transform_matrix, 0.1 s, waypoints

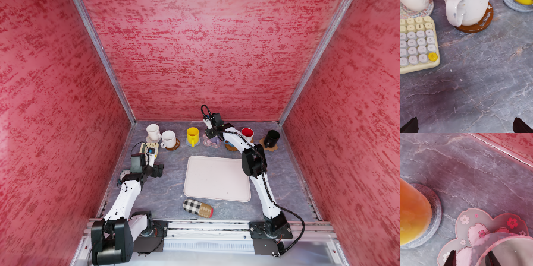R 567 -12 86, 55 33 -77, 55 -84 3, 29. L 295 301 111, 68 -13 -72, -18 -98 0, 92. Camera -149 37 928, 64 1 -76, 1 -100 0
right matrix: 0.630 0.548 0.550 0.567 0.436 -0.836 0.334 -0.012 0.643 0.029 -0.765 0.086; gripper: 0.029
left matrix: 0.708 -0.183 0.682 0.295 -0.130 -0.983 -0.129 0.301 0.694 0.003 -0.720 0.111; gripper: 0.092

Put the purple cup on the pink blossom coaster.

right matrix: 0.641 0.572 0.511 0.553 0.446 -0.820 0.359 -0.014 0.625 -0.002 -0.781 0.108
left matrix: 0.709 -0.183 0.681 0.295 -0.129 -0.983 -0.130 0.301 0.694 0.004 -0.720 0.110
